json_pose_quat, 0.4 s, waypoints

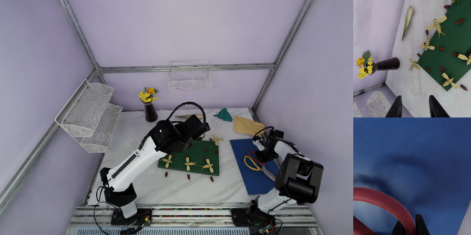R 291 -437 42, 19 -7 -98, 23 -97 12, 10. L 266 43 356, 70 -5 -72, -68 -36 -64, 34. Camera -103 47 884, 66 3 -75, 0 -100 -3
{"right": {"position": [0.291, -0.437, 0.042], "rotation": [0.048, 0.987, 0.122, 0.088], "gripper": 0.010}, "left": {"position": [0.266, 0.043, 0.356], "rotation": [0.195, -0.759, 0.532, -0.322], "gripper": 0.034}}

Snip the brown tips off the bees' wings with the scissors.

{"right": {"position": [0.277, -0.429, 0.023], "rotation": [0.028, 0.989, 0.138, 0.053], "gripper": 0.000}, "left": {"rotation": [0.191, -0.760, 0.530, -0.324], "gripper": 0.033}}
